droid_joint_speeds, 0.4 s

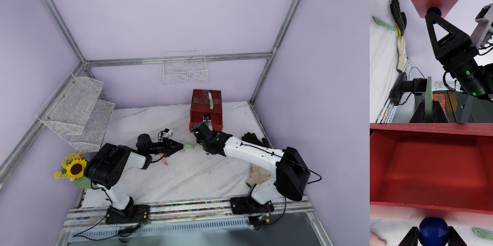R joints 45 84 60 -24 40 35, 341 -112 185, 80 -9 -59, -10 -99 2, 30. L joints -21 102 31 70 69 -91, 262 28 178, -1 -100 1, 2 1 100, 6. Camera -126 19 847, 63 -3 -78, -7 -100 -2

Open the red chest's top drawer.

[0.24, -0.11, -0.06, -0.16, 0.09, 0.21, 1.00, 0.00, 0.00, 0.00, 0.00, 0.00, 0.00, 1.00]
